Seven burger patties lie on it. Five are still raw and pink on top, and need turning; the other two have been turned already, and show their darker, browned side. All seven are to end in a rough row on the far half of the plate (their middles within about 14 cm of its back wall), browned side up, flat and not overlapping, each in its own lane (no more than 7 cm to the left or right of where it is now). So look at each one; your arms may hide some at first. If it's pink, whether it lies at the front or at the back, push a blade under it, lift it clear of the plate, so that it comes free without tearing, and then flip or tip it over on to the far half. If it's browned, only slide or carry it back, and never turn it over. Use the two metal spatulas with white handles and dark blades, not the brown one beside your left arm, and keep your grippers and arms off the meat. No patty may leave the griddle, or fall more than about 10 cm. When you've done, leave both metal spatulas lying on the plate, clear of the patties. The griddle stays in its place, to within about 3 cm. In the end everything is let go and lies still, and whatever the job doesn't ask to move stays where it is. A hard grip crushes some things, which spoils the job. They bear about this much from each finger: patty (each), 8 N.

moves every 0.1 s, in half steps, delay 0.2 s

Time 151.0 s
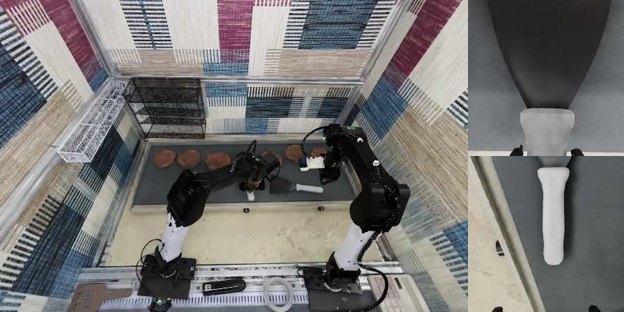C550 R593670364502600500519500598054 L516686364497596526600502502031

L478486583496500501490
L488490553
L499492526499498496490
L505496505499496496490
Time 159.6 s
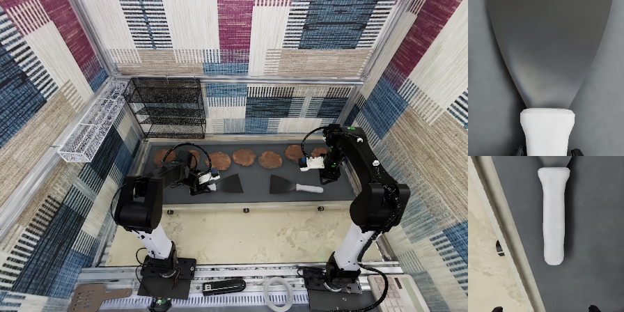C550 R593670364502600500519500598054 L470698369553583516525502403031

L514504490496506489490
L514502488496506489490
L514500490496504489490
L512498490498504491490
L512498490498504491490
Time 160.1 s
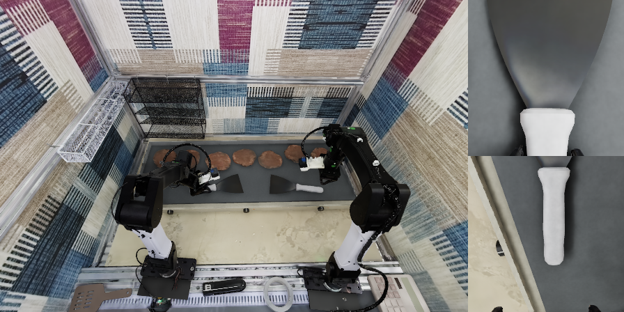C550 R593670364502600500519500598054 L470699368554583515525501403031

L510498492497504493490
L510498492497502493490
L509498494497502495490
L505496495
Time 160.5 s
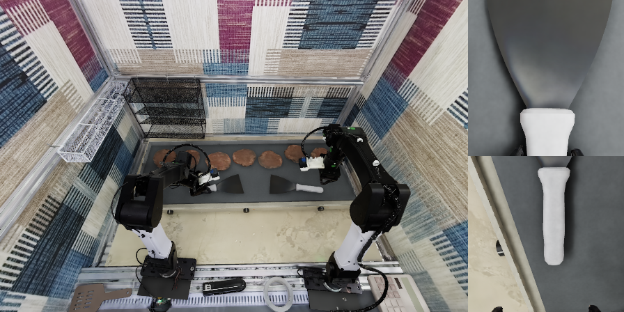C550 R593670364502600500519500598054 L471699368556582514524501403031

L505496495
L505496497
L497496504
L495498507
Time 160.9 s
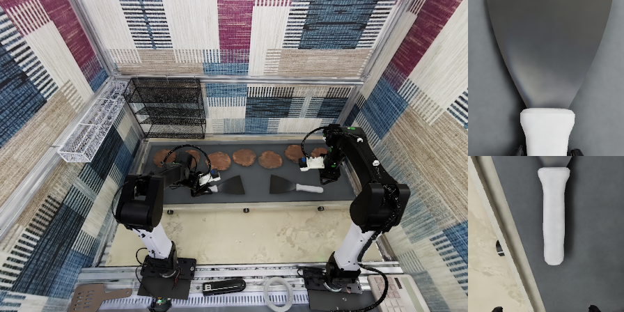C550 R593670364502600500519500598054 L472699367558580512523498403031

L494498509
L494498509
L494498509
L497498507
L497498507
L497498507
L497498507
L497498507
L497498507
L497498506
L499498506
L499498506502500500525
L497498506502498500525
L497498506502498500523
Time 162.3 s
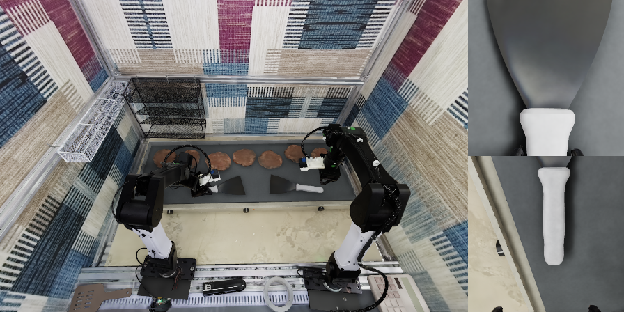C550 R593670364502600500519500598054 L473699366558580512522498403032

hold
hold
hold
hold
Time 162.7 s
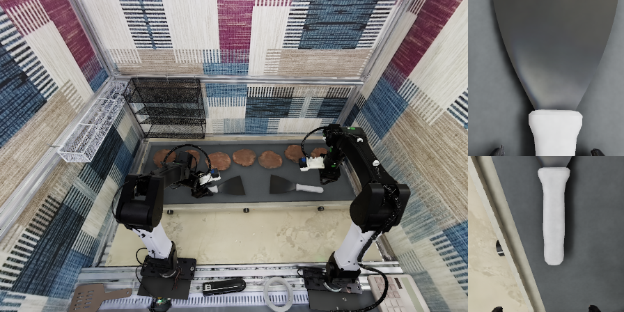C550 R593670364502600500519500598054 L472699368558580513523500403055

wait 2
L495468495
L489438494
L483408495
L479394492
L479398482
L480406474494504501500
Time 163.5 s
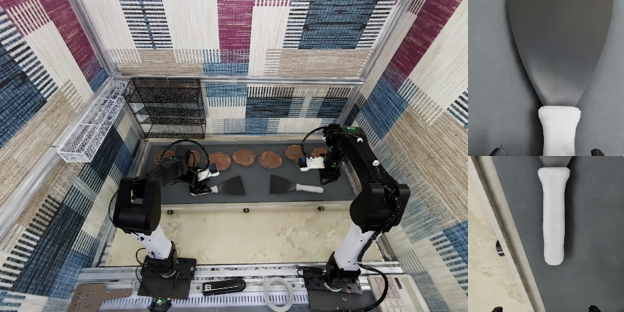C550 R593670364502600500519500598054 L471690369558580515524501403055

L489440473492506500500
L495470475492506500500
L500494476492506499500
L499500482494504499500
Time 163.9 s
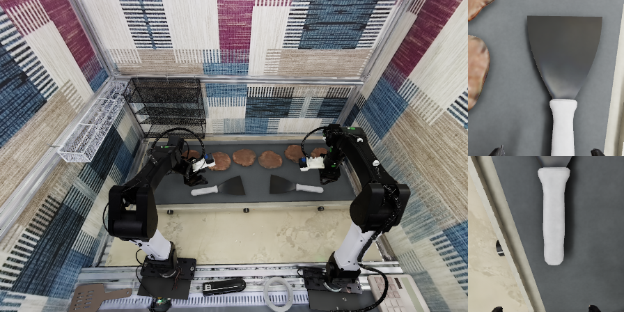C550 R593670364502600500519500598054 L468676369557580516524502403055

L500498490
L501498492
L501498494
L501496496
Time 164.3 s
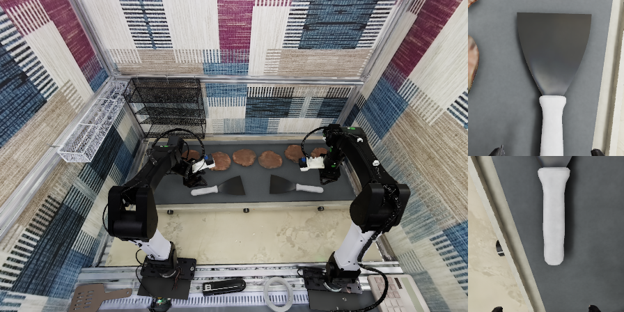C550 R593670364502600500519500598054 L468676367557581513523499403055

L502496498
L502496498
L502496498
L504496499
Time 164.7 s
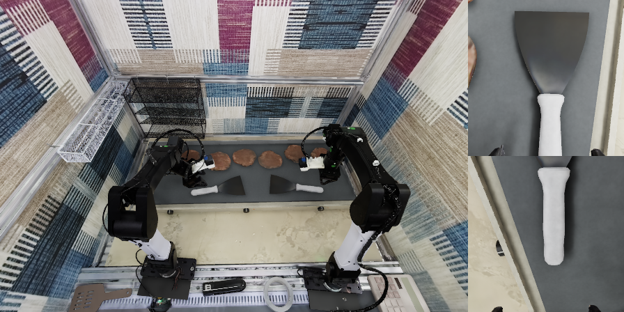C550 R593670364502600500519500598054 L468676367557581512523499403055

hold
hold
hold
hold
hold
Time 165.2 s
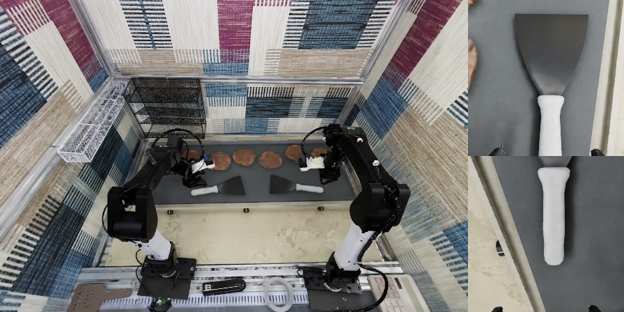C550 R593670364502600500519500598054 L468675366558581513522499403055

hold
hold
hold
hold
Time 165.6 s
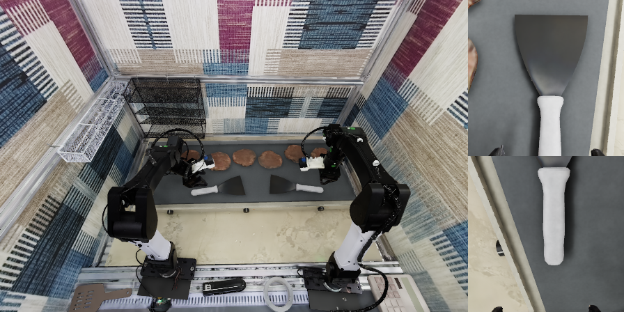C550 R593670364502600500519500598054 L468675366558581513522499403055

hold
hold
hold
hold
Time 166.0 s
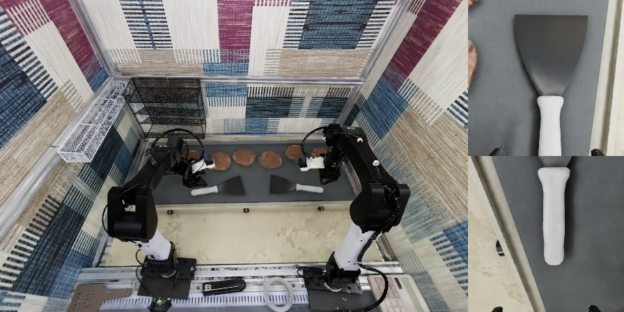C550 R593670364502600500519500598054 L468675366558581513522499403055

hold
hold
hold
hold
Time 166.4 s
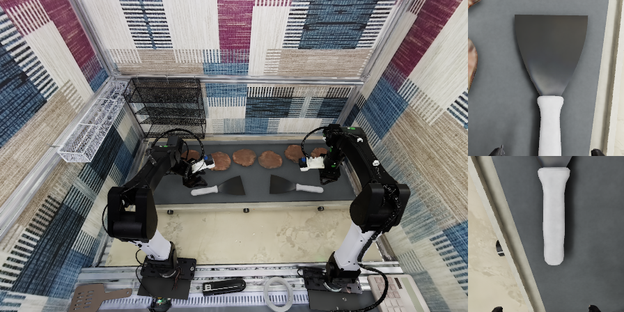C550 R593670364502600500519500598054 L468675366558581513522499403055

done
